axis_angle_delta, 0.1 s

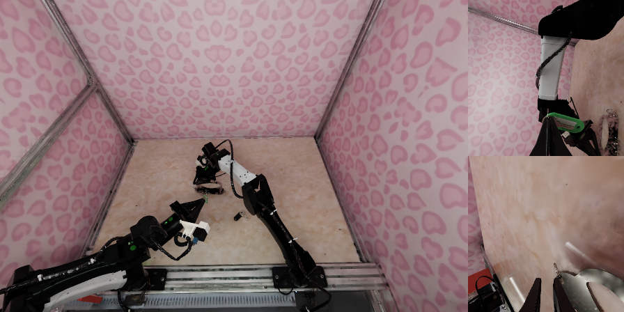R 412 129 38, -16 69 -71, 24 -67 -71, 12. L 191 52 264, 70 -72 -1, -22 -20 -95, 1. Camera -118 -65 885, 64 0 -77, -1 -100 -1

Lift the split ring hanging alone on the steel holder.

right position: -0.2 0.0 -1.0; rotation: -0.61 0.69 0.39 1.2
left position: 0.0 0.0 0.0; gripper: 0.0
